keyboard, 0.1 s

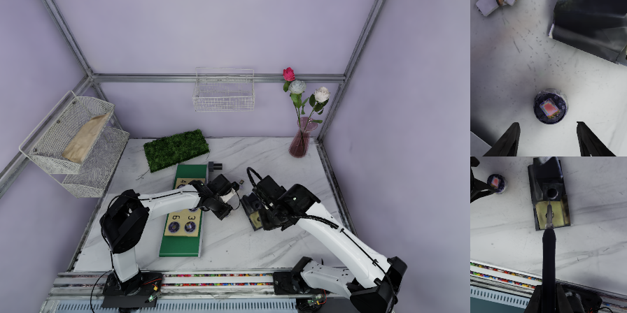R 125 699 290, -6 97 23, 96 -1 26, 13. L -51 842 402, 24 94 23, 67 1 -74, 57. Camera 897, 0 77 63, 100 0 0

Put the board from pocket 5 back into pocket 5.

R> x13 L> d1 f3 w1
